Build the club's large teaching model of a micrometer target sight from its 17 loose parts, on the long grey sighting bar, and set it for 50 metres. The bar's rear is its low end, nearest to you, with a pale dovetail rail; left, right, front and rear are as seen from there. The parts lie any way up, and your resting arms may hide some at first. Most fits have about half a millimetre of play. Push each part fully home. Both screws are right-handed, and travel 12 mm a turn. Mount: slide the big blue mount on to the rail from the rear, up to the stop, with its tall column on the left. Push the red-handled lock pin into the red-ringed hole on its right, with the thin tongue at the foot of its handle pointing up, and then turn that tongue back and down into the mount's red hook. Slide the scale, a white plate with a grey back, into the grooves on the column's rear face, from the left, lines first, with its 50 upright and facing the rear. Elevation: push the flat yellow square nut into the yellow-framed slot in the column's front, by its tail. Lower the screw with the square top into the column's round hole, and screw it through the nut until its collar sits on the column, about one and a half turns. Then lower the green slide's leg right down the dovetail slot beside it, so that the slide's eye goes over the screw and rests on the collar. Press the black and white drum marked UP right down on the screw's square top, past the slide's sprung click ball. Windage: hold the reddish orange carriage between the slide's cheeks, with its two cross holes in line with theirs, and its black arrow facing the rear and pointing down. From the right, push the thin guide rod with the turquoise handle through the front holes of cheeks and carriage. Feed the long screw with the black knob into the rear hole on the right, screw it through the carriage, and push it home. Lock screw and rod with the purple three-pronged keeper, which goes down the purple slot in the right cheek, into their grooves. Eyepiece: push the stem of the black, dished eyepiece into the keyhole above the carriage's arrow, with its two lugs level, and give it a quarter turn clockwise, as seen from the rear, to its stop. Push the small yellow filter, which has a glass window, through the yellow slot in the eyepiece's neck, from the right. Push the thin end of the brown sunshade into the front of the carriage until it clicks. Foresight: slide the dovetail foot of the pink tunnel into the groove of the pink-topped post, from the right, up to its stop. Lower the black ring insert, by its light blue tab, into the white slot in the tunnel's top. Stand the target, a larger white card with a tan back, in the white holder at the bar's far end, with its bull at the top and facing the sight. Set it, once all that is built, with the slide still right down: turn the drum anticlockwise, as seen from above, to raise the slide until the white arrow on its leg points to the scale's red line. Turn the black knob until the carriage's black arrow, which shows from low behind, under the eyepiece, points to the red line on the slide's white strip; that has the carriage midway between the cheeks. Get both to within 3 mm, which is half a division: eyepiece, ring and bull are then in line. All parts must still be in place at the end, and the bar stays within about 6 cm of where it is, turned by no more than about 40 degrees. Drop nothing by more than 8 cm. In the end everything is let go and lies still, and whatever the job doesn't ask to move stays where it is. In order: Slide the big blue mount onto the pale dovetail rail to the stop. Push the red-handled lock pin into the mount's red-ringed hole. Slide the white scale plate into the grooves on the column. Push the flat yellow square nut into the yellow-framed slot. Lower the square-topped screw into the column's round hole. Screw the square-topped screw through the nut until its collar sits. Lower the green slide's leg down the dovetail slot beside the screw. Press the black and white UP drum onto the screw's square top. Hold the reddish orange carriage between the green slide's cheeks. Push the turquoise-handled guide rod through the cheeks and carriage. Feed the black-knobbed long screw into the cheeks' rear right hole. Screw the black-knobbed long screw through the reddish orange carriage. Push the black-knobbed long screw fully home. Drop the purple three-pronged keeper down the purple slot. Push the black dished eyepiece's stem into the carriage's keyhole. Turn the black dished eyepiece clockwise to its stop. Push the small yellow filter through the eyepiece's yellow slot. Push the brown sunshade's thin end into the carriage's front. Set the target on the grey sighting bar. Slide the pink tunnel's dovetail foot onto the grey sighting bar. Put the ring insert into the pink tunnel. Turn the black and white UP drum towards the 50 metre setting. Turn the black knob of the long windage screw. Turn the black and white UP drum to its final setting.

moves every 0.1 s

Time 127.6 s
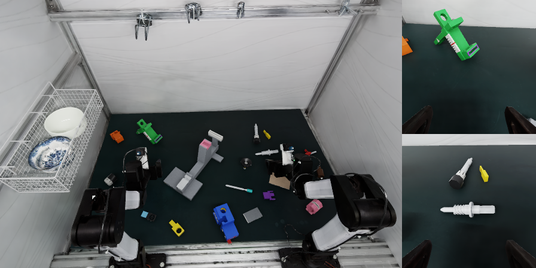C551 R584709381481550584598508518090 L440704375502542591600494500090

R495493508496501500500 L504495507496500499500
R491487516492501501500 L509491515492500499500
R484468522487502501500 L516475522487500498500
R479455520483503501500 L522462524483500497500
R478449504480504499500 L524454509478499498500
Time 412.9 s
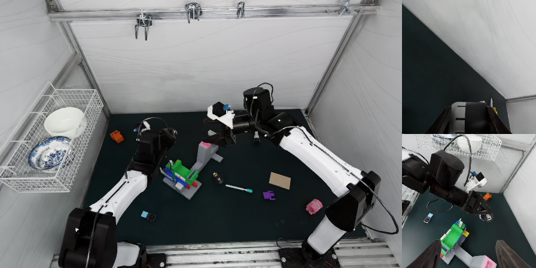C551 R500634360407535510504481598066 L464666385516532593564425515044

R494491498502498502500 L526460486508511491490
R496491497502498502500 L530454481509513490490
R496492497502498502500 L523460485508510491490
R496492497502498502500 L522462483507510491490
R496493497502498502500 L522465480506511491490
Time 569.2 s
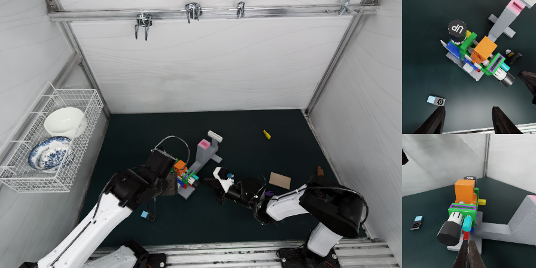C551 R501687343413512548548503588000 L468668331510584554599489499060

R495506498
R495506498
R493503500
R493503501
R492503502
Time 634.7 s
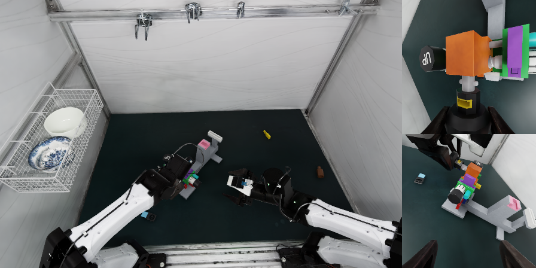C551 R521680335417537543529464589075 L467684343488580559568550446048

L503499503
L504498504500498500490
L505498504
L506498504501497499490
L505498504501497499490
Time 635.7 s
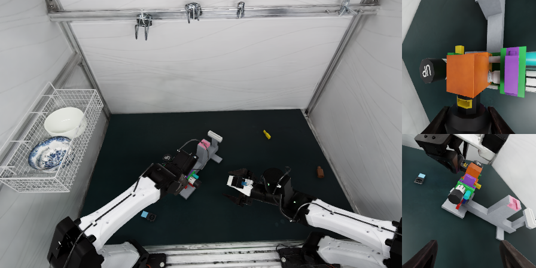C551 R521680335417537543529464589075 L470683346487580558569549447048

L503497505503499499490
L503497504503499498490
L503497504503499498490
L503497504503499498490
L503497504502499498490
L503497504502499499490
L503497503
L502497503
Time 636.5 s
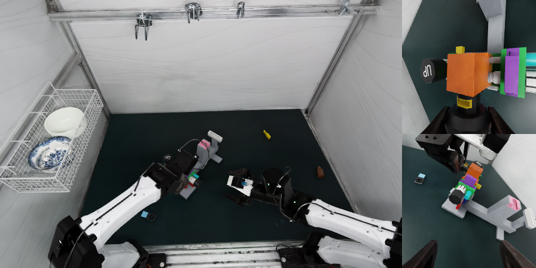C551 R521680335417537543529464589075 L471683347487580558569549448048

L502497503
L502498503
L502497502
L501498502
L501498502
L501498502
L501498502
L501498502
L501498502
L501498502
L501498502
L501498502504500502490
L501497502506500505490
L501498502510500510490
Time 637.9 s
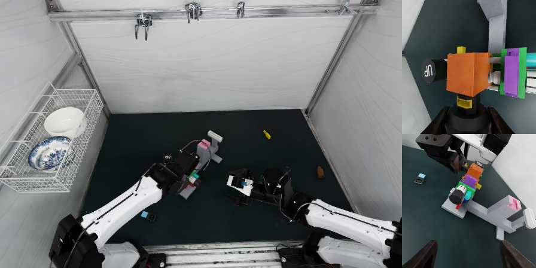C551 R521680335417537543529464589075 L471683347484578560567553448048

L500498502514500513490
L500498502516500515490
L500498503517500516490
L500498503517500517490
L500498502517500517490
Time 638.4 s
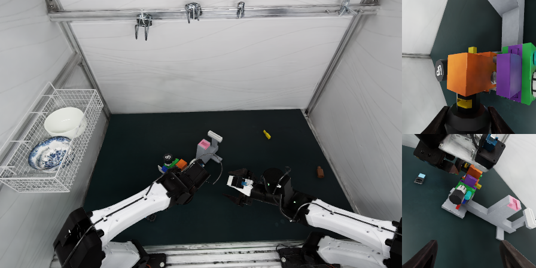C551 R521680335417537543529464589075 L471683347469562572552574458048

L500498502517501516490
L500498502517501516490
L501498502514501513490
L501497502512500511490
L501498502508500507490
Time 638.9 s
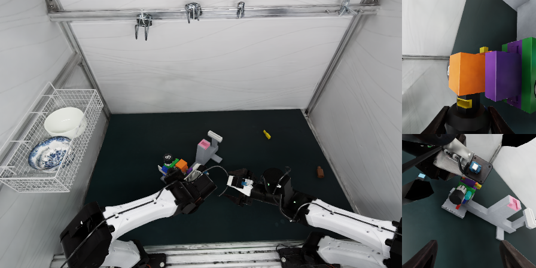C551 R521680335417537543529464589075 L470682347461544580536588469048

L501498501506500504490
L501498501504500501490
L502499501504500500490
L502499501504500500490
L501499501504500500490
L502499501504500500490
L502499501504500500490
L502499501504500500490
L502499501504500500490
L501499501504500500490
L502499501504500500490
L502499501504500500490
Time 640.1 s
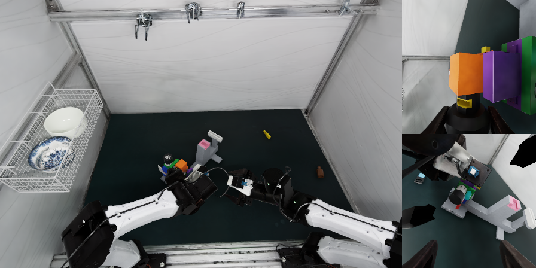C551 R521680335417537543529464589075 L470682347460542581534589470048

L500500501502500500530
L498501500500499500530
L495502498498499502520
L490506494495500507500
L491507490494500508500
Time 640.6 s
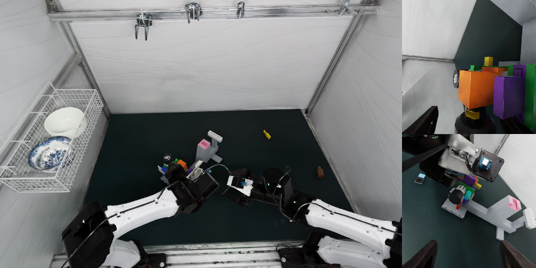C551 R521680335417537543529464589075 L473680349462541583541588475077

L495506487494500508500
L498503484494500508500
L498503482494500509500
L499502481494500508500
L499500480495499508500
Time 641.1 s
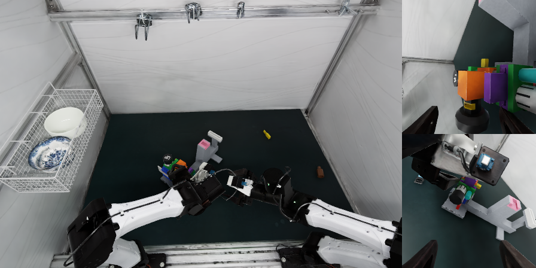C551 R521680335417537543529464589075 L478678346464542583540588473077

L497497481494499508500
L494494482493499507500
L487492486490498507500
L479494488486498509500
L475497489483498509500
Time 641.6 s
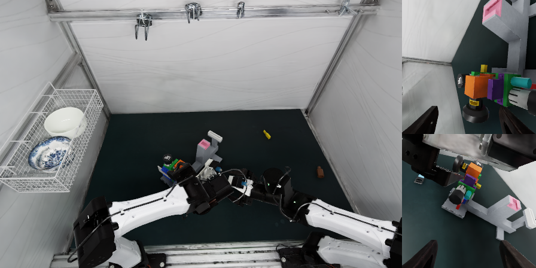C551 R521680335417537543529464589075 L483672345467544584547584474077

L474499489481498509500
L470498489479498508500
L469497488477498507500
L468497486475499506500
L467497484474499504500
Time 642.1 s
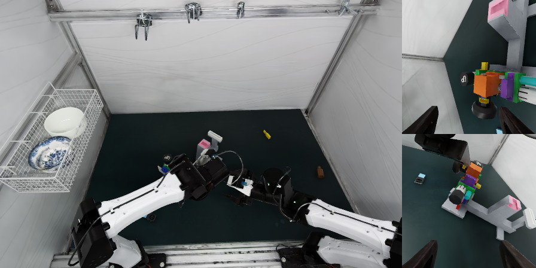C551 R521680335417537543529464589075 L481666347469557576555576466077

L467499481472500503500
L467501479471500501500
L468505476470501499500
L469507473469502497500
L472511471468503495500
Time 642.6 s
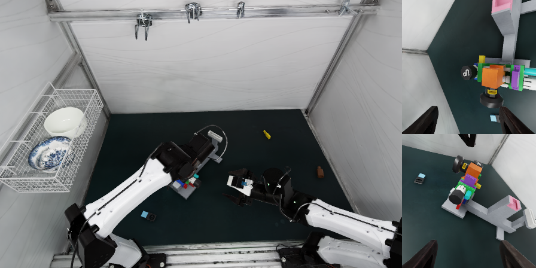C551 R521680335417537543529464589075 L474659349477576561568557454077

L476512470468503492500
L481516470469503490500
L486520470469504489500
L490524471471505489500
L493527472472505489500
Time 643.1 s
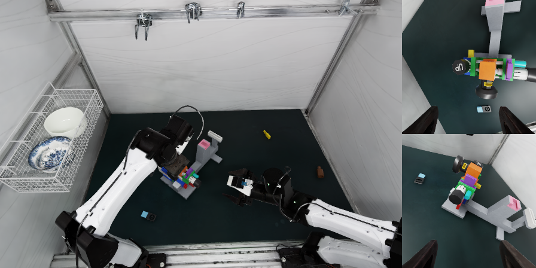C551 R521680335417537543529464589075 L470659349492588546578534448077

L497531475474505490500
L499533477476505491500
L499533478478505493500
L499533478480504496500
L498531477482504498500
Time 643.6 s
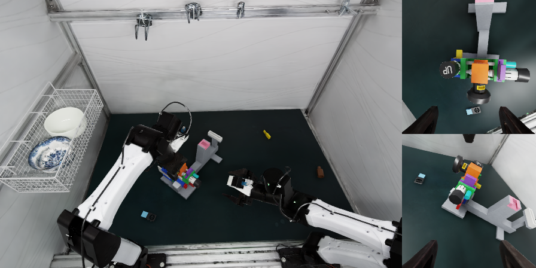C551 R521680335417537543529464589075 L471664350507593535581515444077

L497530477483504500500
L495530477484503501500
L494529478484503502500
L494529478484503502500
L493526477484503502500
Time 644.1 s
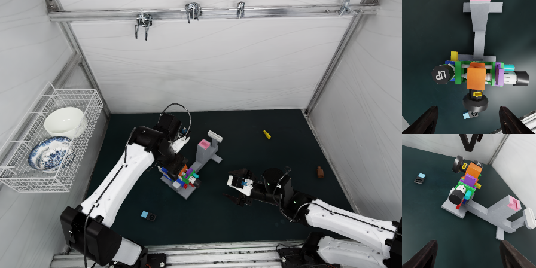C551 R521680335417537543529464589075 L472668351510594533581511443077

L492523475485503503500
L492521474485503503500
L492521474485502503500
L491521474485502503500
L491521473485502504500
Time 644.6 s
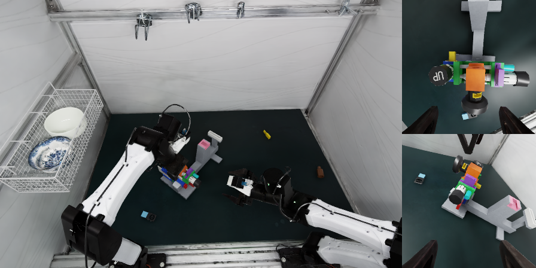C551 R521680335417537543529464589075 L472669351511594532581510442077

L491518475486502504500
L493512479489502503500
L494507484492501503500
L495504488494500502500
L497502493497500502500
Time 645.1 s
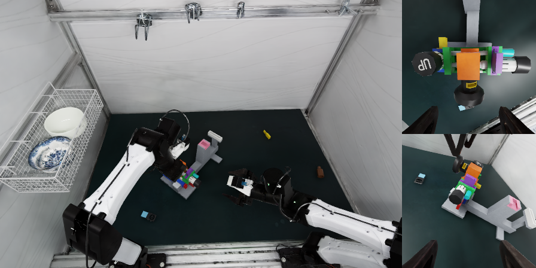C551 R521680335417537543529464589075 L470673345509597521580505440077

L498501496
hold
hold
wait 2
L500503502502500498500
L500507503502500497500
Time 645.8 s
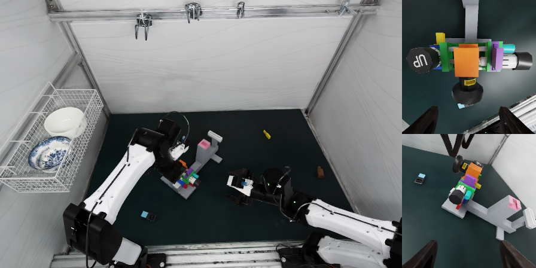C551 R521680335417537543529464589075 L470674344509598519580505440077

L500509504503500495500
L502506506506500493500
L503503507507501492500
L504502507508501492500
L505502508508501492500
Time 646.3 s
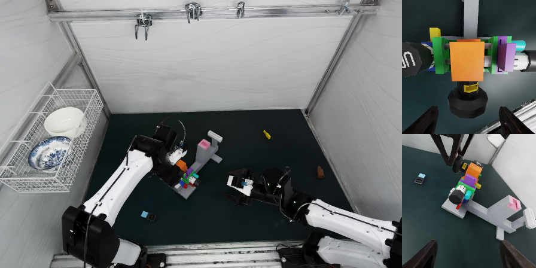C551 R521680335417537543529464589075 L469681343512597519580502440077

L505503508507501492500
L505499508507501493500
L506498509506501494500
L506498509506501495500
L506498508505501496500
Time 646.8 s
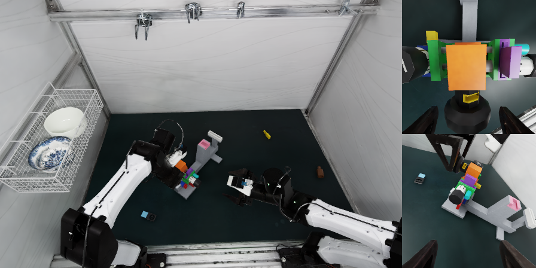C551 R521680335417537543529464589075 L469684344516596522580500440077

L506500507504501497500
L506500507504501497500
L505499506504501497500
L505498505503500497500
L505496505503501497500
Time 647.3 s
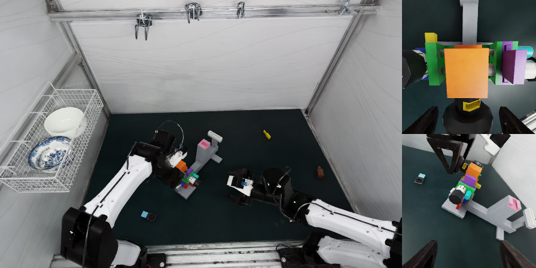C551 R521680335417537543529464589075 L470685345516596523580501440077

L504495505503500497500
L504496504503500497500
L504496504503500498500
L503496503503500498500
L502496502
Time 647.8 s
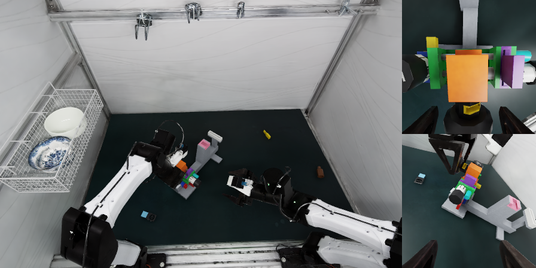C551 R521680335417537543529464589075 L470685346518595524580501439077

L501497501
L501498500
hold
hold
hold
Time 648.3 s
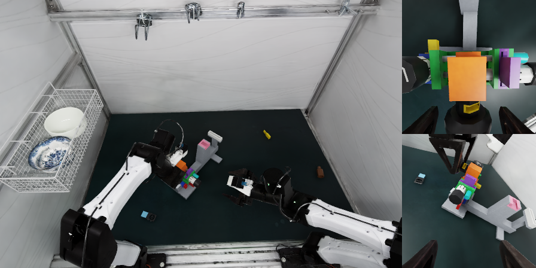C551 R521680335417537543529464589075 L471684346519595526580501439077

L500500500499500500460
L500500500499500500460
L500500500500500500477
L500500500500500500488
L500500500499500500488
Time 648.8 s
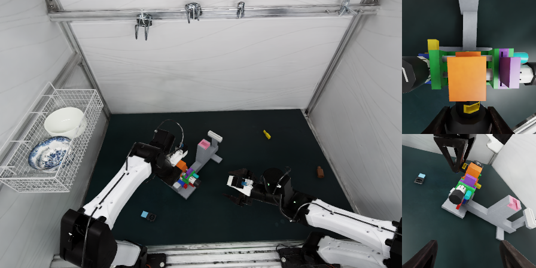C551 R521680335417537543529464589075 L471685346519595526580501439048

L500500500500500500488
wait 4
L500500500502500504490
L500500500504500507490
L498500501509499512490
L496500502512499516490
L496500502515499519490
L495500503515499520490
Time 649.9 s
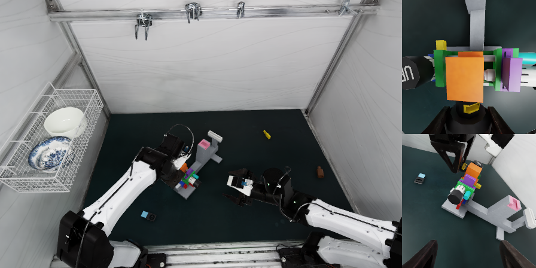C551 R521680335417537543529464589075 L471684346503593536577521440048

L495499504516498520490
L495499504516498520490
L495499503516498520490
L495498503517498520490
L495498503517498520490
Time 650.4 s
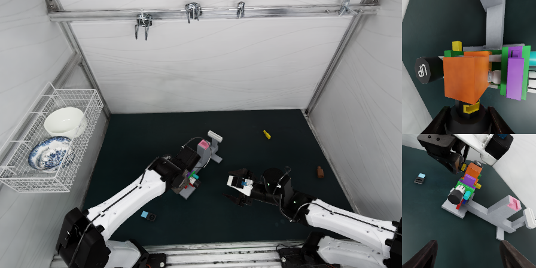C551 R521680335417537543529464589075 L470684346483584551569548445048

L495498504517498520490
L495498504516498521490
L495498504517497521490
L495497504517498521490
L496497503517498521490
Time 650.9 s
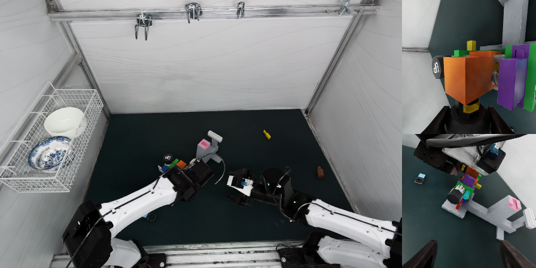C551 R521680335417537543529464589075 L470683346464567565554572456048

L496497503517498521490
L496497503517498521490
L496497503515498518490
L496497502513499515490
L497497502509499510490
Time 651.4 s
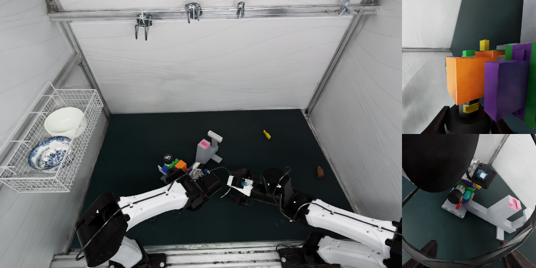C551 R521680335417537543529464589075 L470683347452546575536588469048

L497497501506499507490
L497498502504499505490
L497498501504499505490
L497498501504499505490
L497497502504499505490
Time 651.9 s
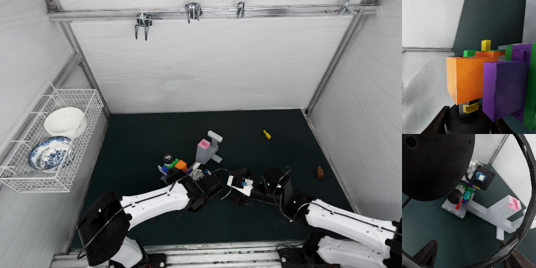C551 R521680335417537543529464589075 L470683347451544575535589471048

L497497501503499505490
L497498502503500504490
L497498502502500504490
L497498502502500503490
L499498501
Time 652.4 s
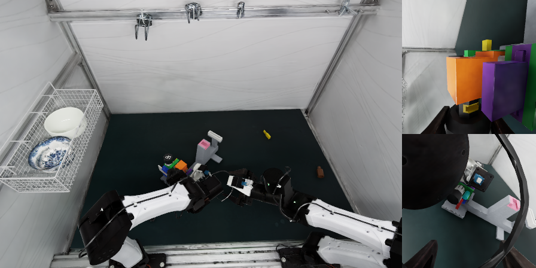C551 R521680335417537543529464589075 L470683347450542576533590473048

L499498501
L498498501
L498498501
L498498501
R503501513498503499500 L499499501500500501530
R507502527497507499500 L500500500500500500530
R511503539495510499494 L501501499499500498521
R515502545495512500494 L502503498498500496500
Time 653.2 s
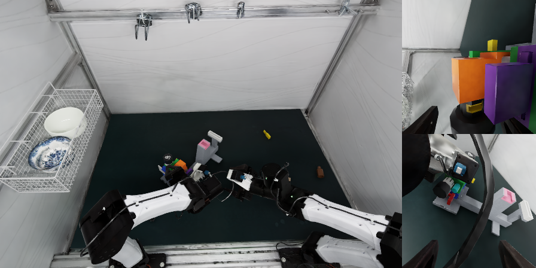C551 R524682343422541547535466587071 L469682348449536578529593476077

R515500544494511501500 L503504497497500495500
R509498529496507502500 L503505497496500495500
R510498528496507502494 L501505494496500495500
R513500529495507502494 L498505491496500495500
R519502539494510502500 L496505489496500495500
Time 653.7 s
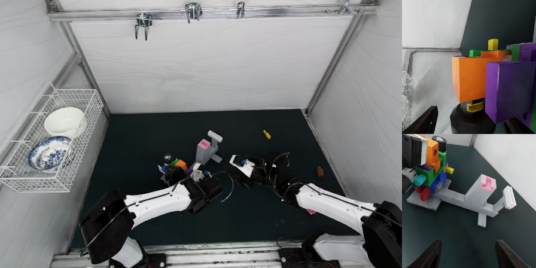C551 R529683357429544555546471584064 L469682347448536577529593476077

R514502530496507502500 L496504490496500495500
R515504527495507502495 L495502489497500495500
R517504528495507502495 L495501487497500495500
R523503536495509503500 L493502485497500495500
R517502528496507503500 L495502487497501495500
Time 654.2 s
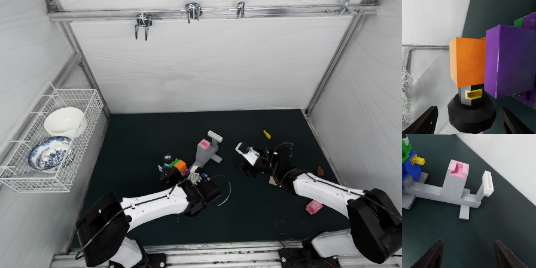C551 R538686370436547561557476579060 L466682344448537577529593475077

R518504525496507503500 L493500488497500495500
R520505526496507503500 L491498489496499495500
R526506533495509503500 L490497489496499495500
R520503527496507503500 L491499490495499496500
R520504524497507503492 L489496494494498496500
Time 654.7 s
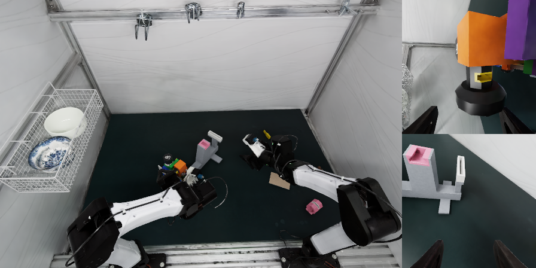C551 R546690380443550565566480573058 L463680342448538577530592475077

R522506524496507504492 L487493498492497497500
R530509530495509504495 L484489501491496497500
R524506525497507503500 L489489501492498496500
R523505522497506503495 L489486502492498495500
R524506522497506504500 L486484502491498495500
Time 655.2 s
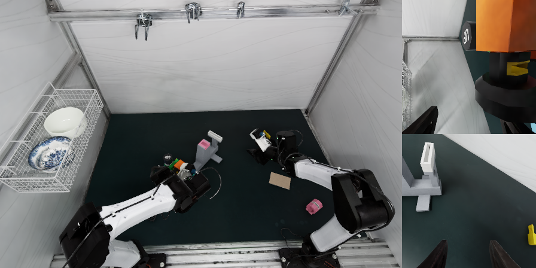C551 R556693388449552568573485567049 L456677343443542571531591471077

R531509527496508504500 L482481504490497495500
R525509521497507504500 L489485502491499495500
R525509519497506504500 L487487500491499493500
R526509520497506504500 L484488498490498490500
R533510525497508504500 L477485498490497488500
